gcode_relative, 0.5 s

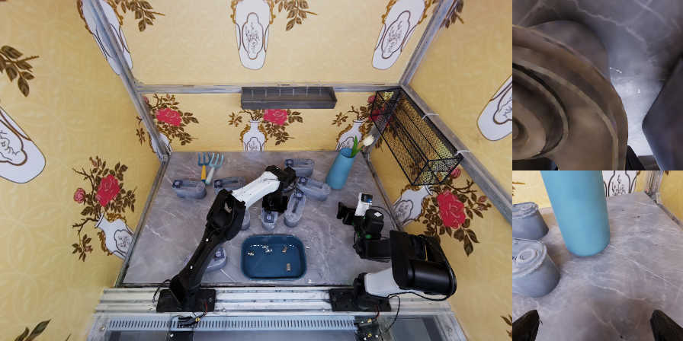R 337 -351 80, 93 -7 -36, -12 -98 -12, 92. L 327 -23 46, -9 -2 -100, -15 -99 3, 35. Camera -135 48 886, 64 1 -76, 0 -100 -1

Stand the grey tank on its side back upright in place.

T2 G91 G1 X-7.5 Y6.4 Z21.5 A1.8 B1.9 C0.2 S34.9
